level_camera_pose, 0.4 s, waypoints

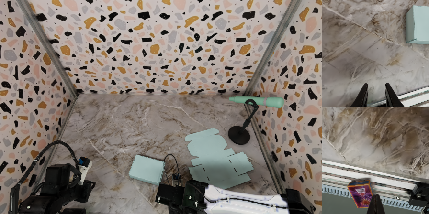R 66 765 122, -8 100 1, 98 7 16, 0. L -295 733 209, 20 85 48, 97 -10 -24, 24. Camera 859, -1 76 65, 100 1 0
R517691280492600501598507516000 L426683302520585548597490476024

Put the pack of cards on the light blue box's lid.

R512690267494600499595506530000 L426683303520585549597491476024
